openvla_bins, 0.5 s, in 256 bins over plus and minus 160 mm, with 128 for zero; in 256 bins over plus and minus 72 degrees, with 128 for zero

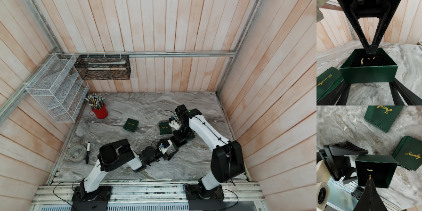R 123 203 844, -16 65 75, 82 -33 47, 1. L 93 246 885, 86 -34 39, 50 73 -47, 79. Camera 913, -1 -63 -78

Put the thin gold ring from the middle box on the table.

128 111 108 128 128 128 0 128 128 128 128 128 128 206
